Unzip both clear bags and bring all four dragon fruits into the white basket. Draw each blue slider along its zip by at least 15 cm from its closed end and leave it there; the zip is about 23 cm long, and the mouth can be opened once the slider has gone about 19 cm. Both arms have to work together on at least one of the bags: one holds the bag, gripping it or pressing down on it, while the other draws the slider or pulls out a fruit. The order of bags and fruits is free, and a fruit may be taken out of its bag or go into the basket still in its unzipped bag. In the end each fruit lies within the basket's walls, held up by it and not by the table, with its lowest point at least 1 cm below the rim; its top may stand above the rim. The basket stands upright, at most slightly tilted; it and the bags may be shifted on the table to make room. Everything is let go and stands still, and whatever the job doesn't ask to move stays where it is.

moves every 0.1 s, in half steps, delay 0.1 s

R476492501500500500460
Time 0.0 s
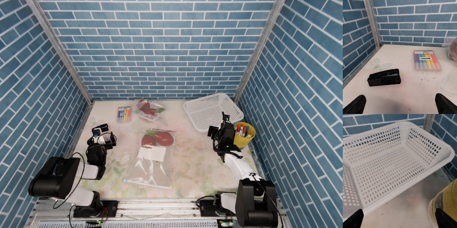C551 R570689377519550584598500478095 L399694369479516596598505520094

R450484501501498498460
R427478504501496492464
R424470509504498486484
R429466514505500483491
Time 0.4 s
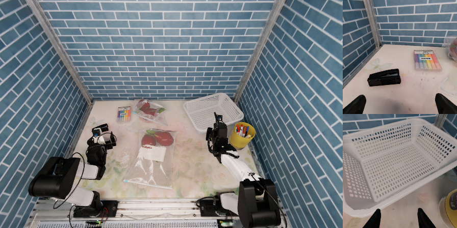C551 R557689377513551585599497486041 L399694369479516596598505520094

R456472512506504485500
R457478510504506484500
R450478509505504483500
R433472515507502479500
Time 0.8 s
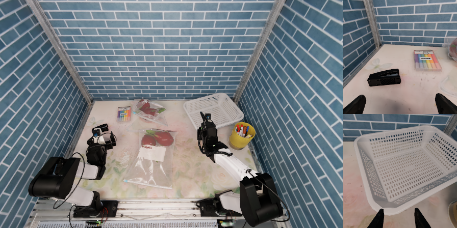C551 R546687378514550586599488491040 L399694369479516596598505520094

R449474513507502483500
R453474513507504483500
R450474511508504482500
R432472512507500479500
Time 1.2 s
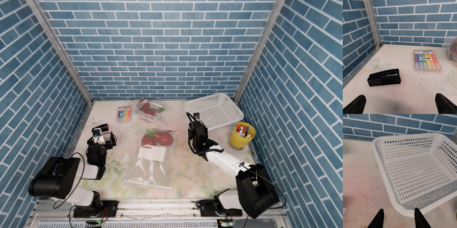C551 R535685380515547587598480494040 L399694369479516596598505520094

R446474510507500483500
R450476509506502481500
R446476510507502479500
R430476512506500476500
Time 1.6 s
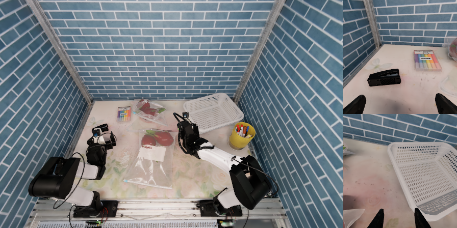C551 R523684381514545588596473498040 L399694369479516596598505520094

R445480507506500481500
R449480507507500479500
R447478508507500477500
R426476510506498474500
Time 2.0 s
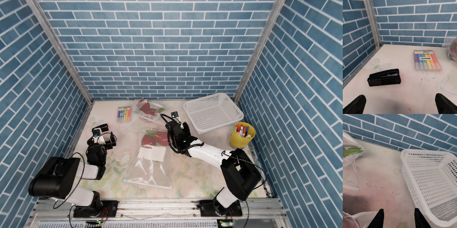C551 R512682382514542590593464502040 L399694369479516596598505520094

R440480507507498479500
R446482505505500478500
R446482505506500476500
R429480509506498476500
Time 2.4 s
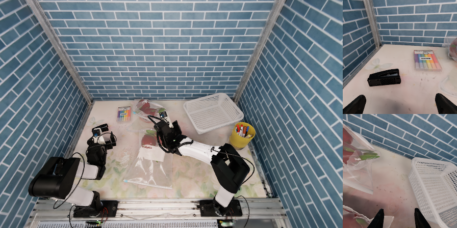C551 R500681383514539591590456505040 L399694369479516596598505520094

R442484504505498478500
R446486503505498478500
R444486505506500476500
R425484508506498474500
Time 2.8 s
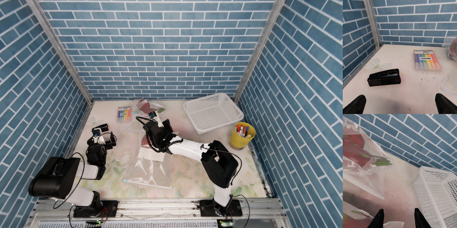C551 R488679384512536592586449509040 L399694369479516596598505520094

R440488503505498478500
R443490502506498476500
R443488502506498474500
R426484506506498474500
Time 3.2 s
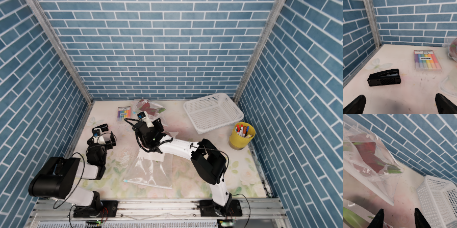C551 R476678384511533594580442511040 L399694369479516596598505520094

R441490501505498478500
R441492501504498476500
R442492504505498474500
R429488505507496473500
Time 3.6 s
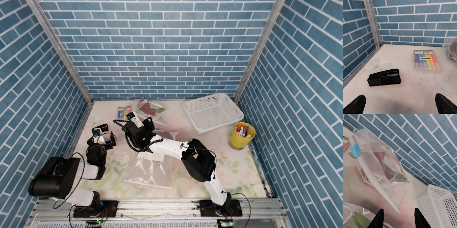C551 R464676385510530595575435513040 L399694369479516596598505520094

R442496499504496476500
R451498497504498476500
R461498501503500477500
R464496502504500480500
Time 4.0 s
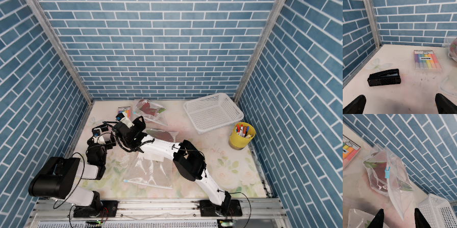C551 R453675386507528596568429515040 L399694369479516596598505520094

R470500500503500482500
R477502499503500484500
R479502498504502486500
R483500499503502488500
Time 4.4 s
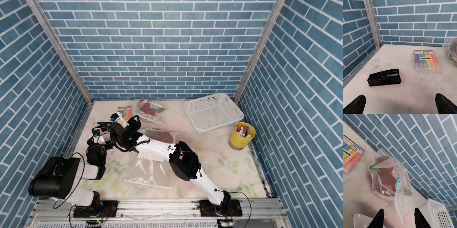C551 R448675386507526596564425516040 L399694369479516596598505520094

R483500499503502488500
R486502498503502488500
R486502498503502488500
R490504498502504490500
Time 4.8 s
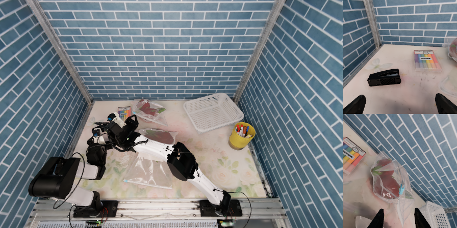C551 R445674386506525597562423516040 L399694369479517596598505520094

R494506498501504492500
R499506497500504494500
R503506497502504494500
R501504498502504494500
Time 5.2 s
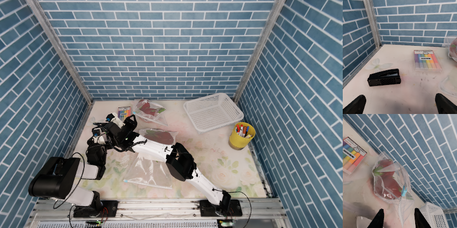C551 R444674386506526596561422517040 L399694369479517596598505520094

R501504498502504494500
R501504498
hold
hold
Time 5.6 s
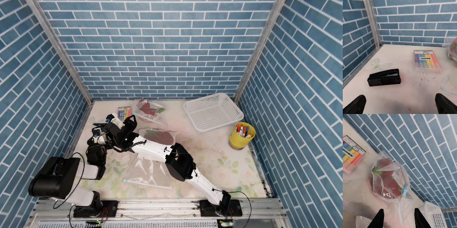C551 R444675386508525597559421515040 L399694369479517596598505520094

hold
hold
hold
hold
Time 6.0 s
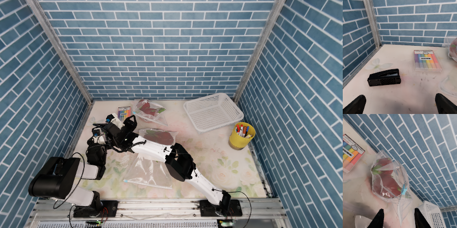C551 R444674386509524597559421515040 L399694369479517596598505520094

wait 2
R506498518
R510496533
R510498533
R508502538
R505504539
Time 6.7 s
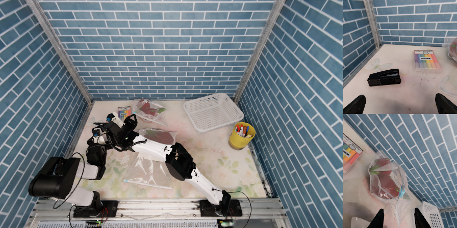C551 R446674388510524597558419514040 L399694369479517596598505520094

R500504537500496506500
R495502526500496506500
R495500522500496506500
R493500521500496506500
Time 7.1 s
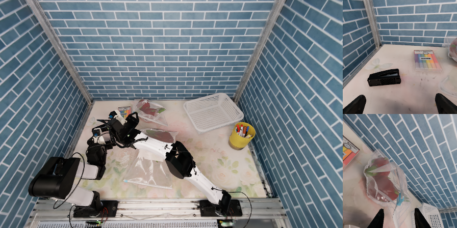C551 R446675392510524596558420514040 L399694369479517596598505520094

R496502524500496506500
R499506528
R501506529
R497502523
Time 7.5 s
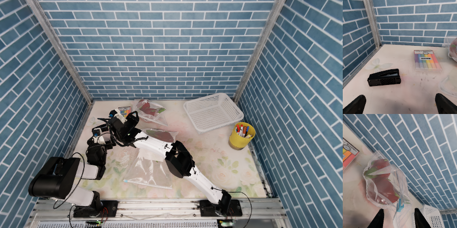C551 R447676395510525596558420514040 L399694369479517596598505520094

R496500516500496504500
R494498508502496505500
R494498508500496504500
R495498507500496504500
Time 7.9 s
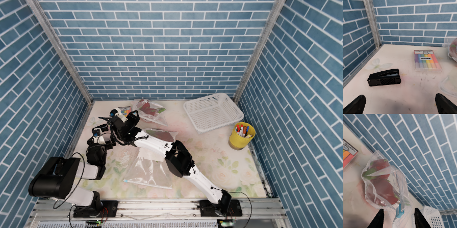C551 R447675396510524597558420514040 L399694369479517596598505520094

R497500507
R498500506
R500500506
R501502503
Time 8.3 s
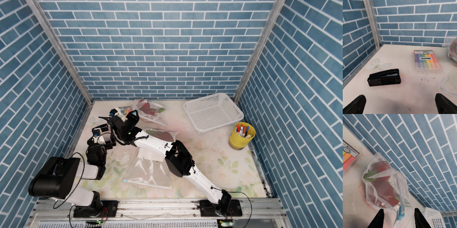C551 R446675397508524597559421515040 L399694369479517596598505520094

hold
hold
hold
hold
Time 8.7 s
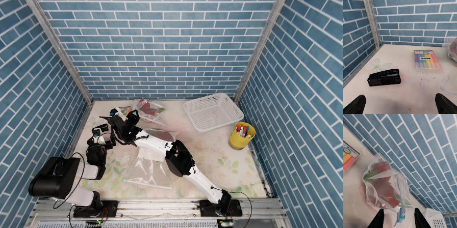C551 R446676397508525597559421515040 L399694369479517596598505520094

hold
R501496498
R501496498
R500496500
R501494503
R502494505
R502494505501500503460
R503494503501500503460
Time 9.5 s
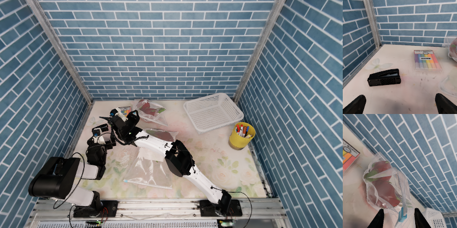C551 R446676397508525597559421516018 L399694369479517596598505520094

R501494503501500503482
R501494503500500500494
R501494503500500500494
R501494503500500500494
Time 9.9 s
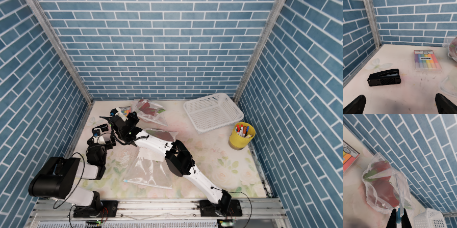C551 R446676397508525597559421515007 L399694369479517596598505520094

R512502503
R524512506
R543526507497500497494
R553532509
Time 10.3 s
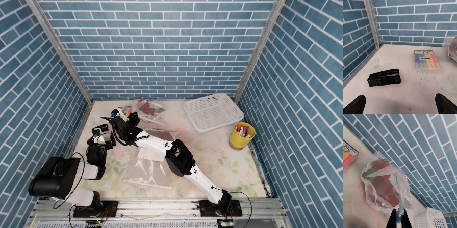C551 R449679397509524597560421515007 L399694369479517596598505520094

R561536510495498496494
R563540509494498493494
R567540511494500489494
R567542511493498486494
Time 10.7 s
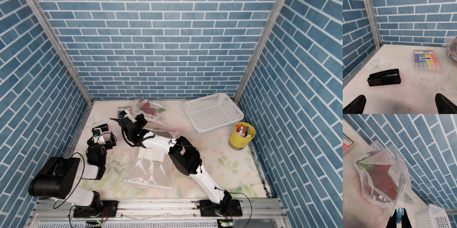C551 R458684399508526596560422516007 L399694369479517596598505520094

R570542510491498481494
R574540510487498475494
R553528507488498477494
R552524505487498475494
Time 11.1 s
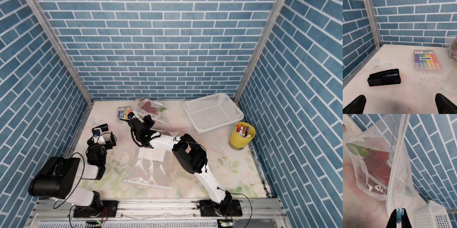C551 R468689401509528596558420517007 L399694369479517596598505520094

R551522502486498472494
R553522498484498471494
R543518496485498474494
R539518495485498474494
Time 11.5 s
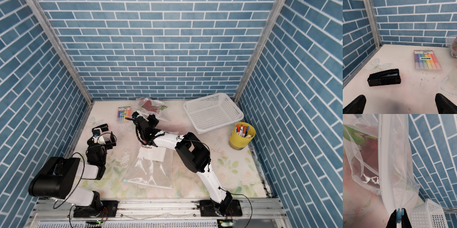C551 R473690403511530595553418520007 L399694369479517596598505520094

R538516492486498477494
R540516493486498477494
R538516492484498476494
R536516491486498477494
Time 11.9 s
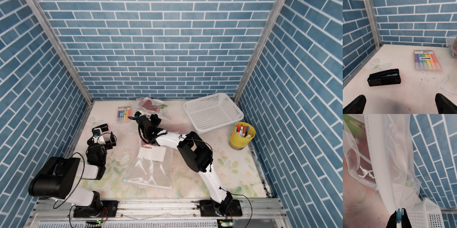C551 R477690404511532594550416522007 L399694369479517596598505520094

R534516491486498477494
R537516490486500477494
R530516491485500479494
R524516489487500479494
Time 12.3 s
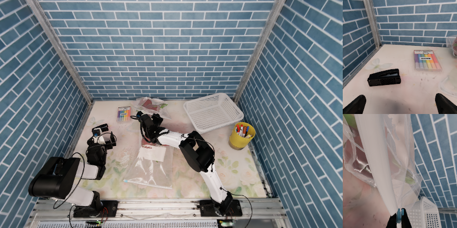C551 R479690404512533594547415524007 L399694369479517596598505520094

R521514487488498482494
R518514488490498483494
R516514487490498483494
R514514487489498485494
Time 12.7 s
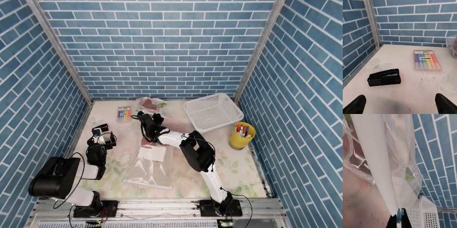C551 R481690404513534593546415524007 L399694369479517596598505520094

R512514488491498485494
R509516489492498488494
R506518492493498491494
R502518494494498493494
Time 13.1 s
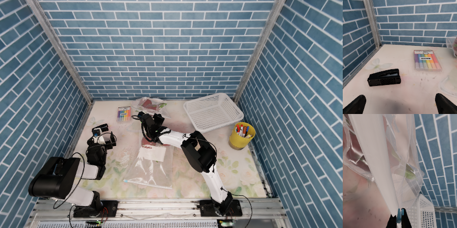C551 R482689403514534593543413525007 L399694369479517596598505520094

R500516496493498495494
R499514497495498496494
R497512497
R496512498
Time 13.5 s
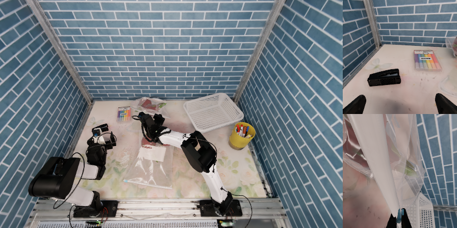C551 R483690403516535592542413526007 L399694369479517596598505520094

R496510500
R496510500
R496510500
R494508500
R496508500
R496508500
R496508500
R496508500
R496506500
R496506500
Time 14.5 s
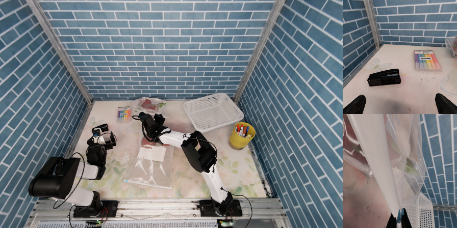C551 R484690403516535592541413526007 L399694369479517596598505520094

R496506500
R496506500
R496506500
R496506500
R496504500
R496504500
R496504500
R498504499
R498504499
R498504499
R498504499
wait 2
R498478499
R498454499
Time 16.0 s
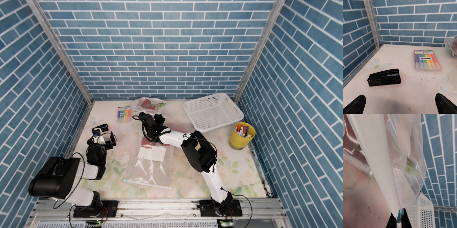C551 R483690404515536592541413527007 L399694369479517596598505520094

R500412500
R503374499
R506342496505504504494
R512360497510506507494
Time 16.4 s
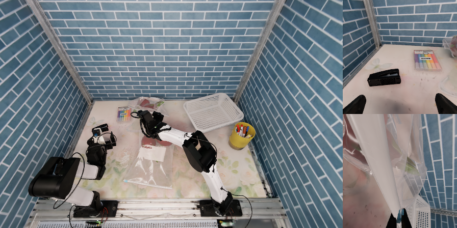C551 R481684404514542590534413535007 L399694369479517596598505520094

R517334496516510513494
R520352498521514517493
R544326493525522519493
R545342497531524524493
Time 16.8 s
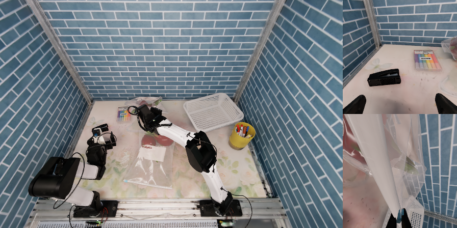C551 R480678403513548587528414543007 L399694369479517596598505520094

R543352501533526525493
R540360504536526528493
R558328501540532530493
R556330502540532530493
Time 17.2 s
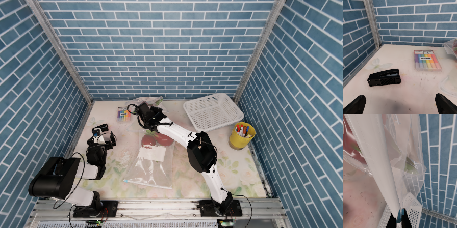C551 R481676401514550585526415546007 L399694369479517596598505520094

R555334504541530530493
R547340507545530532493
R544344510546530535493
R541346511546530535493
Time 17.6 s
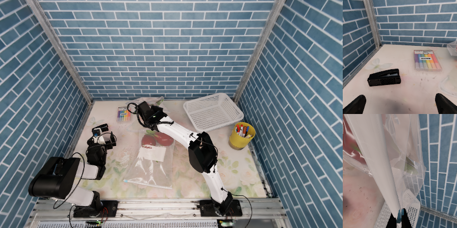C551 R483674400516552584524415547007 L399694369479517596598505520094

R543348512546530535493
R537350511546528535494
R558354503543528531494
R578374494537530524494
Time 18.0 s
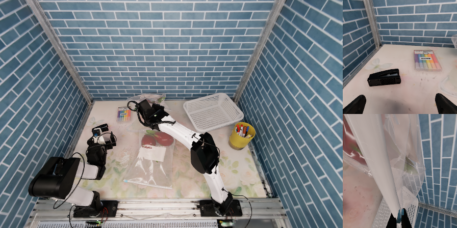C551 R486664399518546587532414539007 L399694369479517596598505520094

R592406489528528516494
R598448485518528508494
R593476485510526502493
R588488483507524499493
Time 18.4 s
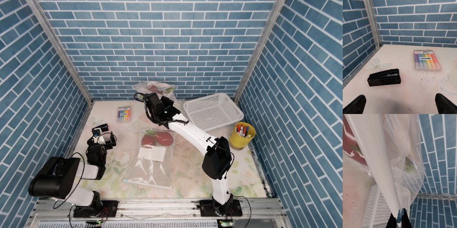C551 R500650396524539589542413527007 L399694369479517596598505520094

R587482480505524498493
R590472477505524498493
R590464477505524498493
R593468474503526497493
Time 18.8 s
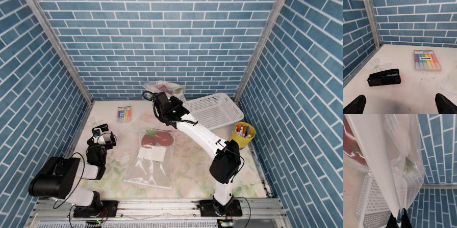C551 R512646393531540586544413524007 L399694369479517596598505520094

R596474473502526496493
R592480473500524494493
R593486474499524493493
R594492472497524492493
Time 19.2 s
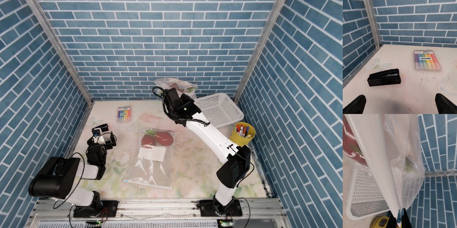C551 R526641388539541582546414521007 L399694369479517596598505520094

R594498472497524492493
R594504472496524490493
R592508472496522490493
R584510475496522490493
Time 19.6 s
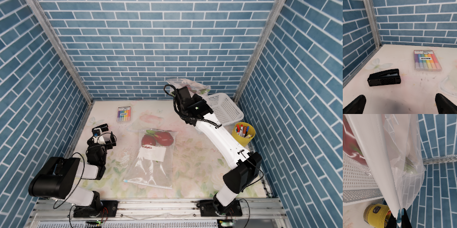C551 R541639383548544576546414520007 L399694369479517596598505520094

R562508483497516492493
R550508489497514492493
R542510492497512492493
R542514492497512492493
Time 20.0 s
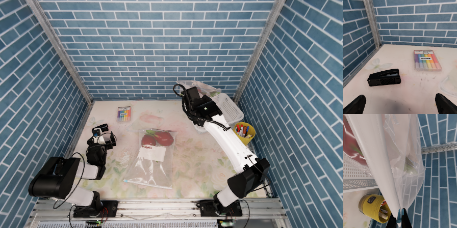C551 R550639380553545572546413520007 L399694369479517596598505520094

R538512492497510492493
R532510496499508493493
R525510497499508493493
R522510500499506493493
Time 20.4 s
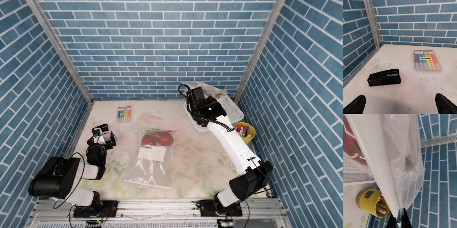C551 R555639378557545569546413519007 L399694369479517596598505520094

R521512502499506493493
R522512500499506493493
R522510500499506493493
R514510504499504493493
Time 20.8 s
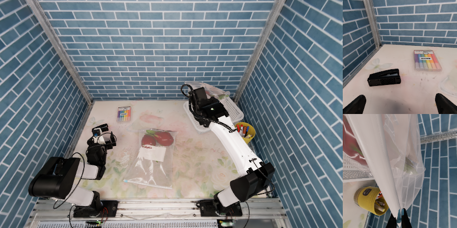C551 R558639377558546567546413519007 L399694369479517596598505520094

R508510506499502493493
R504510506499502493493
R504510506499502493493
R504510506500502494493
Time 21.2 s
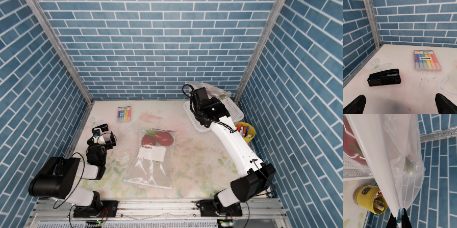C551 R559639376559546567546413519007 L399694369479517596598505520094

R503510508500502494493
R503506508
R503496508
R503494508505504498493
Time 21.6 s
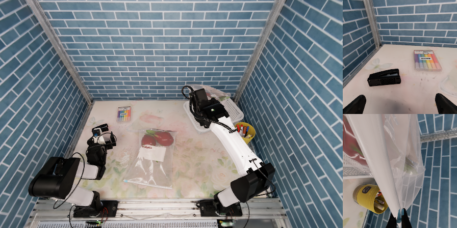C551 R559641377559546566544413521007 L399694369479517596598505520094

R504496506
hold
hold
R499504502
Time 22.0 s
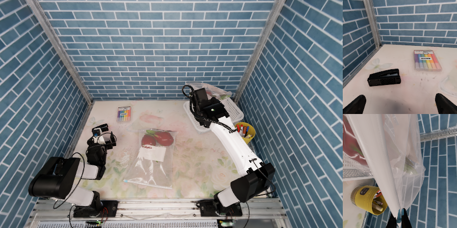C551 R559640377561544567544412518007 L399694369479517596598505520094

R497504501
R497506501
R497506501
R497506501
R497504501
R497504501
hold
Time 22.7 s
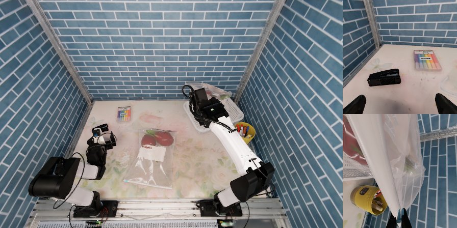C551 R559640377561544566543412518007 L399694369479517596598505520094

hold
hold
hold
R503530499
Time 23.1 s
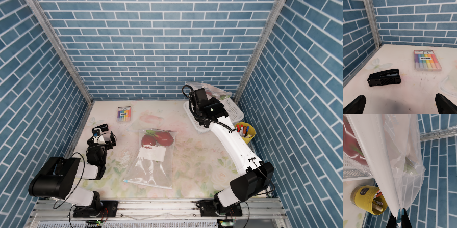C551 R559640377561544566544412518007 L399694369479517596598505520094

R503560497
R503570497
R504564495
R503550499513498505493
